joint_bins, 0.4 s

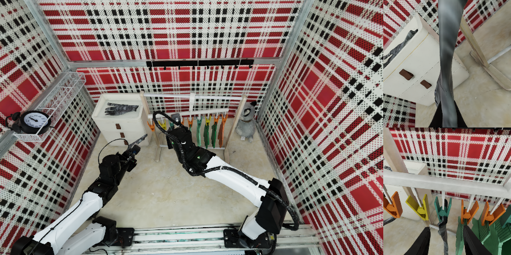R joints 54 89 80 -8 35 9, 360 16 337, 93 28 -25, 29 -96 1, 41. L joints -15 53 25 11 -11 37, 333 246 199, 96 -6 -28, -24 -74 -63, 5. Camera -122 -62 885, 67 1 -75, 1 -100 0

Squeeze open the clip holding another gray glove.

127 128 127 129 127 128 120 157 129 163 89 149 151 0
